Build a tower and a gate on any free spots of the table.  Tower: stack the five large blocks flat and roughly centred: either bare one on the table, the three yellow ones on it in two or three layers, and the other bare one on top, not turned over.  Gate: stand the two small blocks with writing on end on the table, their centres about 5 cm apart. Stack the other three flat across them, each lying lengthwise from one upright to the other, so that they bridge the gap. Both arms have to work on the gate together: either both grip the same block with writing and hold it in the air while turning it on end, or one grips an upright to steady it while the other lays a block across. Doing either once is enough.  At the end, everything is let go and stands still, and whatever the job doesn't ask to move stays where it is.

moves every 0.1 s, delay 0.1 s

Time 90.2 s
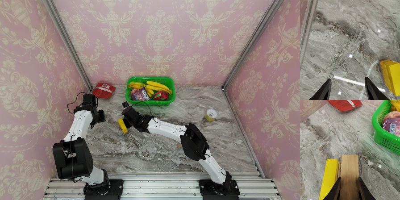C551 R465695374458565563584500555029 L419692367487592536596502529054

R494503498501503501490 L494496507505505501500
R493501497502503501490 L494496507505505501500
R495498499502502502490 L496496507505504501500
R497496500502502502490 L499497507504503501500
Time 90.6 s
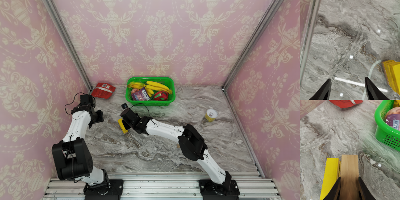C551 R463698373460566563584500554029 L416692367488592538596502526054

R499494502502502502490 L501497507504503500500
R499494503502503502490 L501497507504502500500
R499494503502503502490 L501497506503502500500
R499494503502503502490 L501497506503502500500
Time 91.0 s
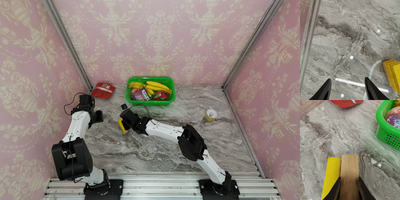C551 R463698372460566563584500554029 L416692367488591539597502525054

R499494502502502502490 L501497505
R498495502 L500498504
R498496501 L500498502
R498496500
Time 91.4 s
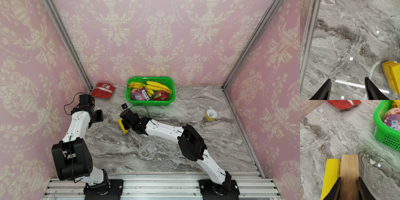C551 R463698373460565565585500552029 L416692368489591541597501524054

R499497500
R499498500
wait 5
R490508494
R480517488
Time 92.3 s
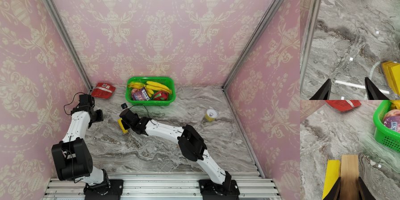C551 R462697373460564566586500552029 L416691369489590541597501523054

R476523485
R478529484
R487524489
R494514496
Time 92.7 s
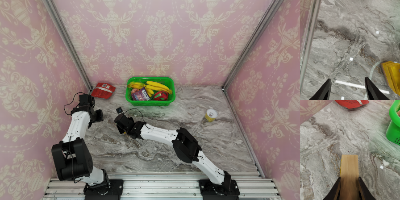C551 R454702368458563565584501554029 L416691369489590541597501523054

R500506501
R502503502
R503505501
R503508500
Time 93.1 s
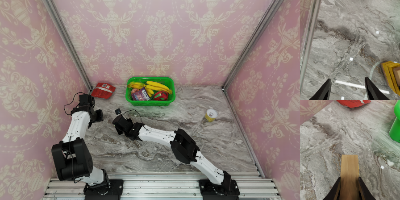C551 R453703368458563566585501553029 L416691369489590541597501523054

R504508500498500497490
R504508500498500497490
R503508500
R503507500
R503505500499500499525
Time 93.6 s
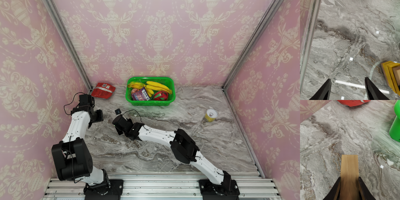C551 R453704368459564565585501553029 L416691369489591541597501523054

R502503500500500500525
R501501501500500500522
hold
hold
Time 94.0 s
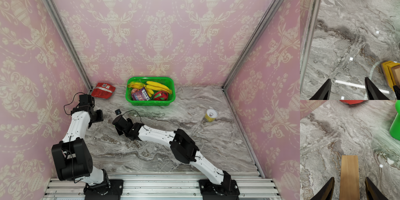C551 R453705368460564565585500553052 L416691368489591541597501523054

hold
R502493497
R503485495
R509473495500498500500
R514460496500496501500
R529449499501492501500
R539438501502489503500
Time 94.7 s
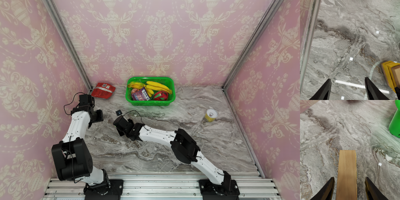C551 R456704366461567563584499554052 L416691368489591541597501523054

R545442507503488504500
R541449510503488505500
R535461507503487505500
R533472503503486503500
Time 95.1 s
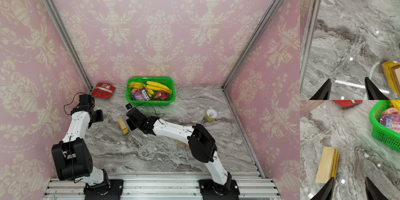C551 R473692369457567561581500558052 L416691368489591541597501523054

R534477502503486502500
R533474502503486503500
R533471503504486504500
R535471504504486505500
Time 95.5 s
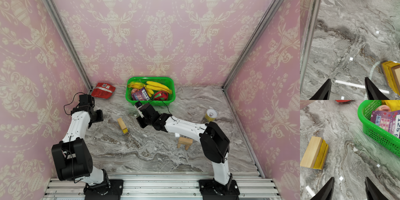C551 R487691371453568556576499565052 L416691368489591541597501523054

R535474504505486504500
R521477500504488504500
R515479498504488504500
R513481498504488504500
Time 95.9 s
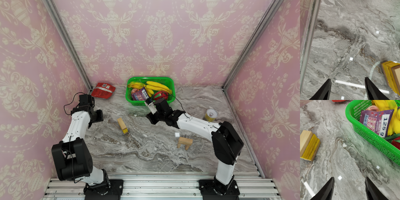C551 R500689375449568553572500569052 L416691368489591541597501523054

R515483496504488503500
R515482498504489503500
R510480499504491503500
R506481497504491503500
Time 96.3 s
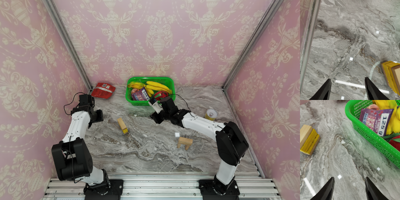C551 R506689376446567550568500574052 L416691368489591541597501523054

R504482495504491503500
R505484494503491503500
R505483494503491503500
R506483496503492503500
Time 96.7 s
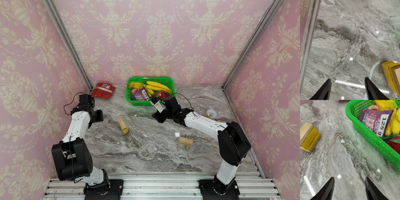C551 R508688376443567548564500577052 L416691368489591541597501523054

R506484495503492503500
R503485494503493502500
R501485493503494502500
R498485493502495502500
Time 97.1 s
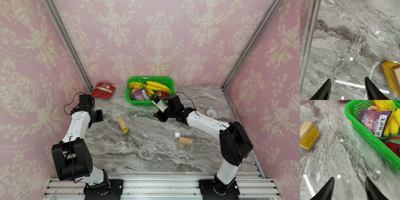C551 R510688377441566546562500578052 L416691368489591541597501523054

R498485493502495502500
R499485493502496503500
R499485493502496502500
R499487494502497502500
